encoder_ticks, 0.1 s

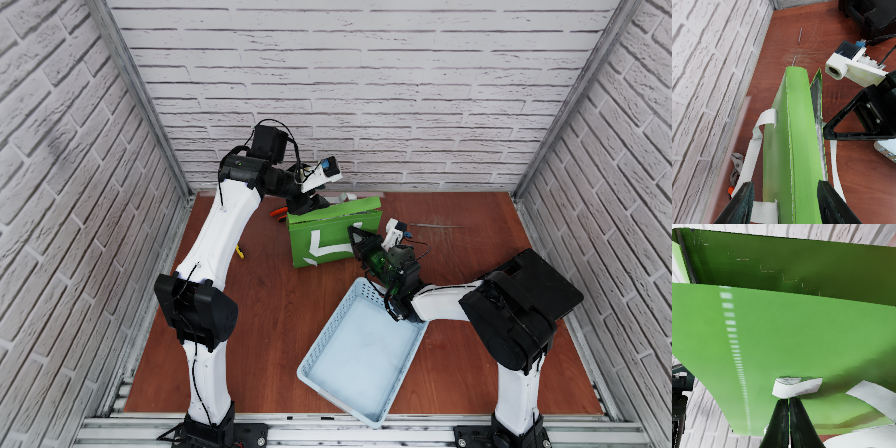R joints 37 113 55 60 2 81, 443 17 183, 82 57 1, 9 -12 -99, 0. L joints -14 116 129 -64 32 57, 462 93 294, 38 -65 -66, -93 -23 -30, 43. Camera -103 59 886, 63 0 -78, 1 -100 1
2470,3337,2675,2725,2072,2974,0,1885,3370,3516,1322,2414,2701,43

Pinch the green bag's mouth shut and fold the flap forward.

2465,3339,2689,2738,2095,2977,0,1885,3370,3516,1322,2414,2701,44
